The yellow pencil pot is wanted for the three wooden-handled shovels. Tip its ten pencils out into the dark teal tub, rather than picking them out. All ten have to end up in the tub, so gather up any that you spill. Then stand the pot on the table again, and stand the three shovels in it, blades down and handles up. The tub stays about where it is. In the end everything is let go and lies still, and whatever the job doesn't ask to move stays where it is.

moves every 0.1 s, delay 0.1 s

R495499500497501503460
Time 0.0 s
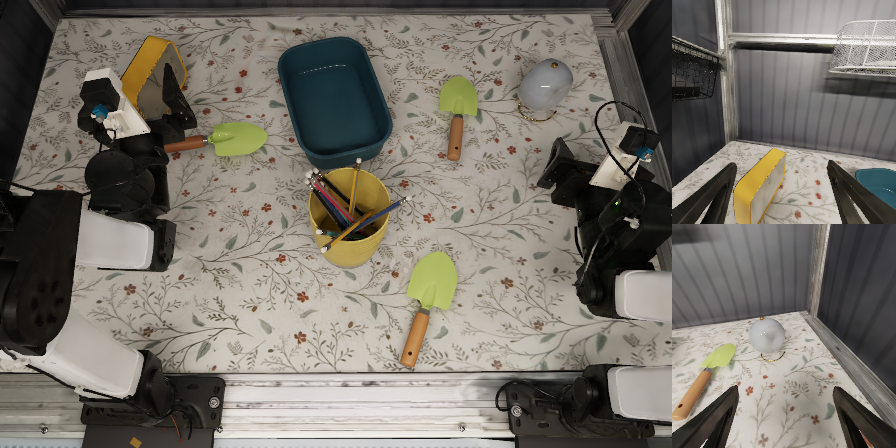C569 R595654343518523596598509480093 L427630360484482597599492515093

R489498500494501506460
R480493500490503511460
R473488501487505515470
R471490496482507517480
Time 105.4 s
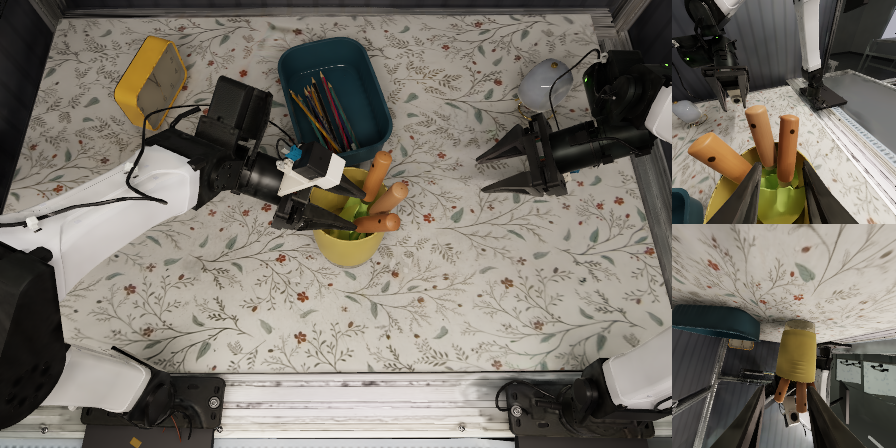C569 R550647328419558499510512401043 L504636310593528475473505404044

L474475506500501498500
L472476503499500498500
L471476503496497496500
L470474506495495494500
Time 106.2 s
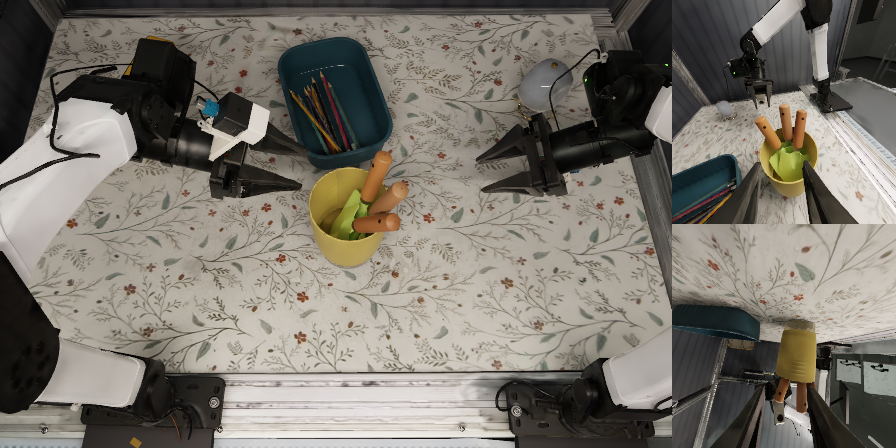C569 R550647328419558499510512401043 L487623318597523487485509402044

L500489496498501497500
L501491497
L501492498
L501492498
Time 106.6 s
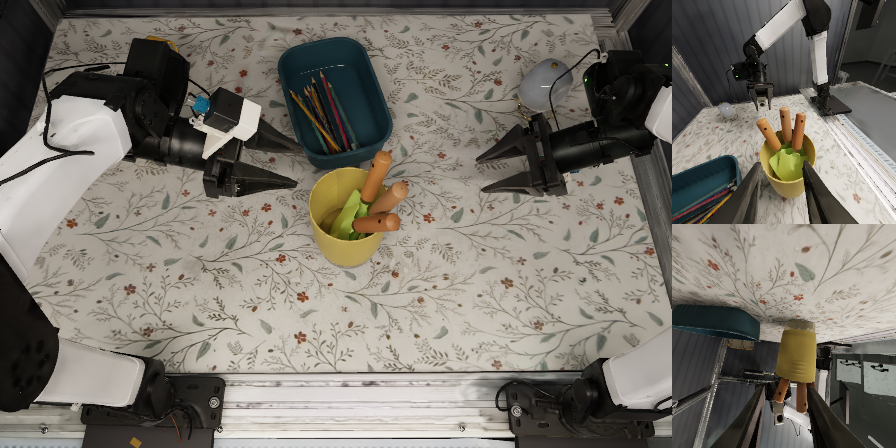C569 R550647328419558499510512401043 L486622318597521487485507401044

L501493499
L501495499
L501497499
hold
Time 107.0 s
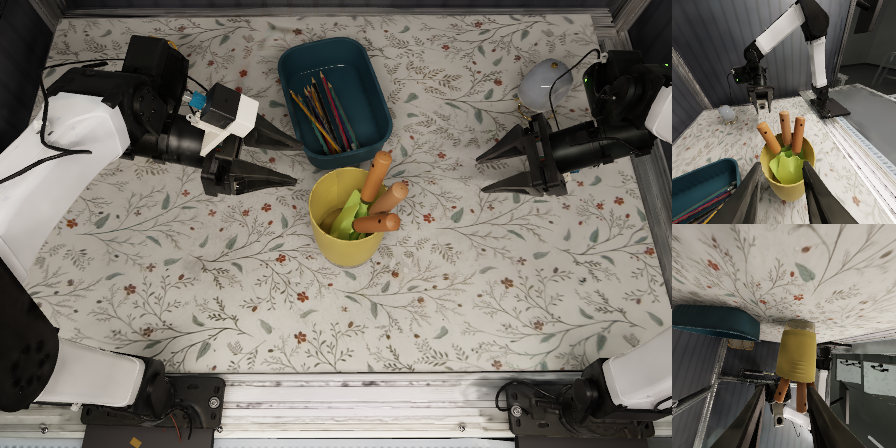C569 R550647328419558499510512401043 L486620318597519487485507401044

hold
hold
hold
hold
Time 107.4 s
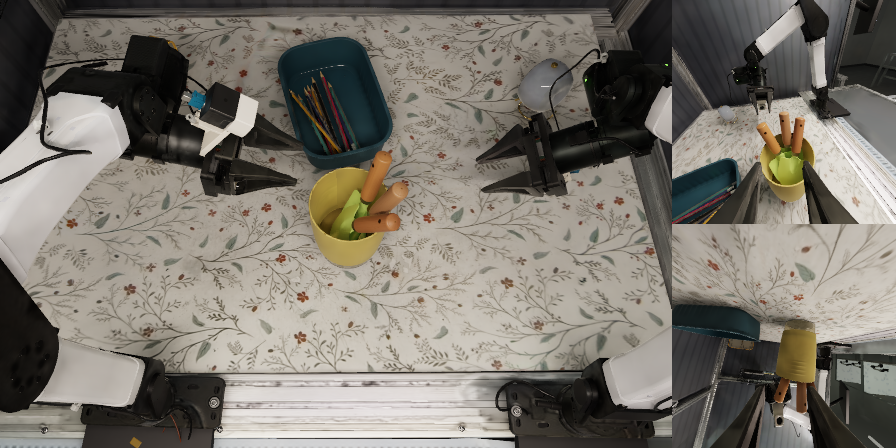C569 R550647328419558499510512401043 L486620318597519487485507401044

hold
hold
hold
hold
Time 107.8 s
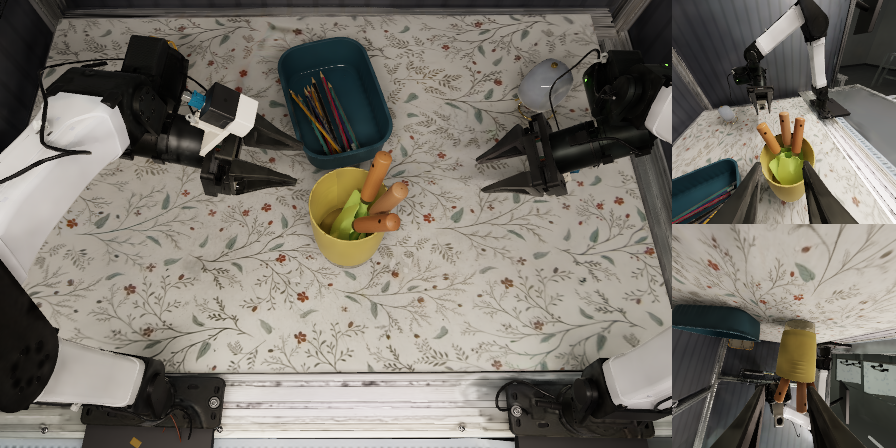C569 R550647328419558499510512401043 L486620318597519487485507401044

hold
hold
hold
hold
